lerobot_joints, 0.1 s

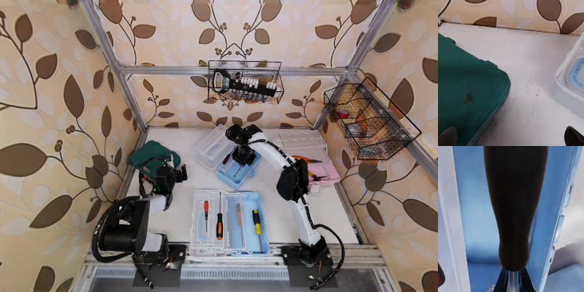R joints 34 134 130 -84 3 68, 386 -53 109, 6 -2 -100, -55 -83 -2, 6. L joints -3 81 21 36 -2 -7, 374 292 95, 91 -1 -41, 3 -99 9, 93. Camera -130 60 882, 64 1 -77, 1 -100 0
{"right_j1.pos": 34.4, "right_j2.pos": 133.9, "right_j3.pos": 129.7, "right_j4.pos": -83.6, "right_j5.pos": 3.0, "right_j6.pos": 67.7, "right_grip.pos": 6, "left_j1.pos": -3.1, "left_j2.pos": 81.3, "left_j3.pos": 20.8, "left_j4.pos": 36.0, "left_j5.pos": -2.2, "left_j6.pos": -6.9, "left_grip.pos": 100}

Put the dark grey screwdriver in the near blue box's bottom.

{"right_j1.pos": 34.9, "right_j2.pos": 120.9, "right_j3.pos": 119.9, "right_j4.pos": -78.6, "right_j5.pos": -0.9, "right_j6.pos": 65.6, "right_grip.pos": 0, "left_j1.pos": -3.1, "left_j2.pos": 81.3, "left_j3.pos": 20.8, "left_j4.pos": 36.0, "left_j5.pos": -2.2, "left_j6.pos": -6.9, "left_grip.pos": 100}
